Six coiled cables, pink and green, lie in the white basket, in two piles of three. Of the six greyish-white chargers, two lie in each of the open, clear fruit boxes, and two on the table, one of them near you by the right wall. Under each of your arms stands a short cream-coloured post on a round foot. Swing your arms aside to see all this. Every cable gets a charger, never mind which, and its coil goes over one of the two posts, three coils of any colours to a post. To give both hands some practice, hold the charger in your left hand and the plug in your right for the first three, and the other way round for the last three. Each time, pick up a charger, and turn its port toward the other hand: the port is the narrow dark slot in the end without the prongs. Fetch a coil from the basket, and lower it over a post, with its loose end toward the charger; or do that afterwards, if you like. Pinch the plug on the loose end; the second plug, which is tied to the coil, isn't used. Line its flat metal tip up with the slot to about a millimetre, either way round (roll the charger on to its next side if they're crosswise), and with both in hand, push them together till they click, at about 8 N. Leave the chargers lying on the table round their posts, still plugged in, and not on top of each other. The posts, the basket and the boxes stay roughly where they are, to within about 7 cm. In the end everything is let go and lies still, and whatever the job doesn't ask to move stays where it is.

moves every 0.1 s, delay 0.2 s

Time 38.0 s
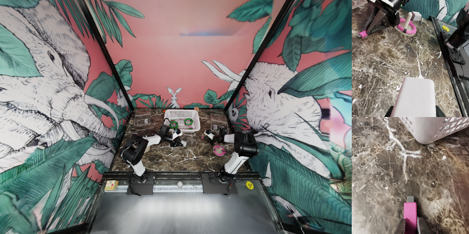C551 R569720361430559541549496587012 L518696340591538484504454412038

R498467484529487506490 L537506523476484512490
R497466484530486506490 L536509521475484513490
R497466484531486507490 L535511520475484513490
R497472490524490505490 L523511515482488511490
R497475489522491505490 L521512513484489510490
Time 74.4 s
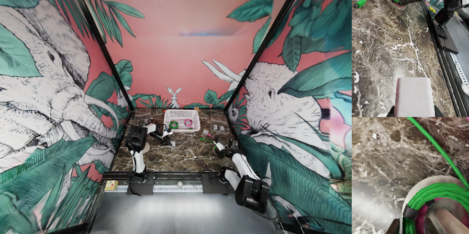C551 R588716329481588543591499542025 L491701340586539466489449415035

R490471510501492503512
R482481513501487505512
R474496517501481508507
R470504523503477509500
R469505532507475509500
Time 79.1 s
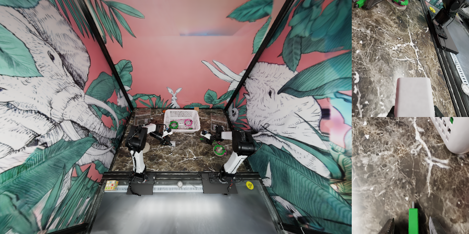C551 R563723361432569525534499594037 L491701340586539466489449415035

hold
hold
hold
hold
R500500500500500500463 L507501501502500501490
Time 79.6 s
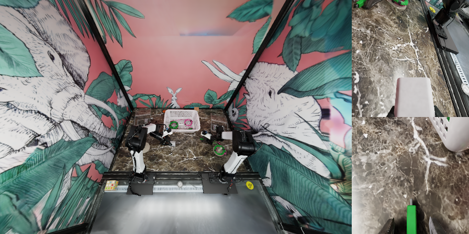C551 R563723361432569525534500594037 L491701340586539466489449415035

R500501500500500500462 L514501502503501502490
R500501500500500500484 L527503504505502503490
R500501500500500500492 L537503506508503503490
R500501500500500500492 L536502508509502503490
R500501499499500500492 L538501513511501503490
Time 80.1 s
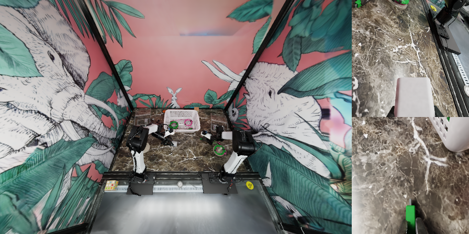C551 R563723361432569525534500594008 L497702340584541464488449415035

L539500517512500503490
L543499519513500503490
R500498498 L546501518513501503490
R500495497499499501492 L546504518512500504490
R500493496 L545508518511500504490
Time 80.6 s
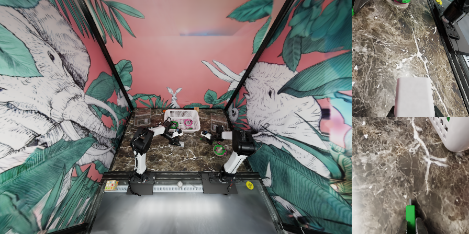C551 R563723361432569525534500594008 L515703341579550464485459410035

R499488490497498504492 L545509517511500504490
R498483486497497507492 L545508517511500504490
R498480485497497509492 L540505516511500503490
R497476478496495512492 L536505513509499502490
R495475475495494514492 L531505510508499501490
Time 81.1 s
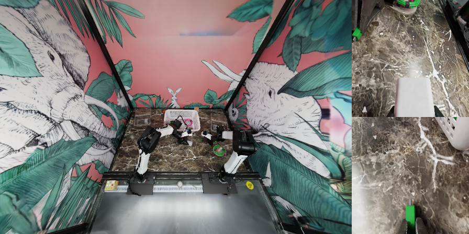C551 R563722357428567520533507594008 L530706344575557466484466407035

R495476474495494514492 L526504509506498500490
R494478475495494513492 L520503508505498499490
R494481477495495512492 L514500508505498499490
R494484479495495510492 L511499509505499498490
R495487481495496509492 L511498509505499498490
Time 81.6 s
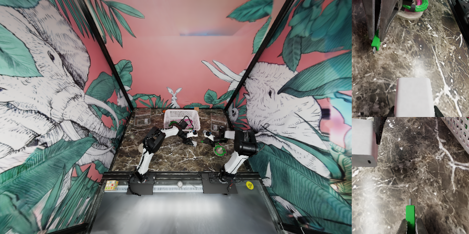C551 R563716350418557512525516595008 L538709344573560467485468407035

R495489483495497508492 L511498507505499498490
R496492486495498507492 L510499506505499498490
R497492487495498506492 L508499506505500498490
R497492487495498506492 L507499507505500497490
R497492486495498506492 L507499507505500497490
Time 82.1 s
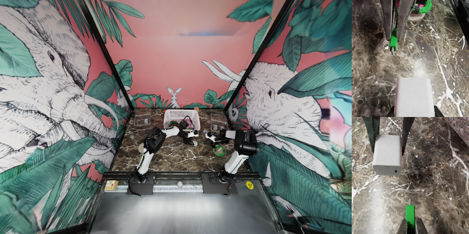C551 R562713346414550507520520596008 L539709344573560468485468406035

R497493488495499505492 L506499507505500497490
R497494491496499504492 L506498506504500498490
R498495493496500503492 L504499504503500499490
R498496494497500502492 L503499502
R498496495496500502492
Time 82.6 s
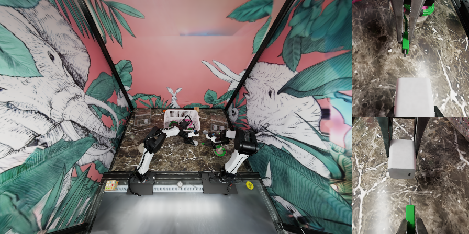C551 R562712344412547505518522596008 L541708346574560470485472405035

R498497495497500502492
R499497496497500501492
R499498497
R500499498
hold
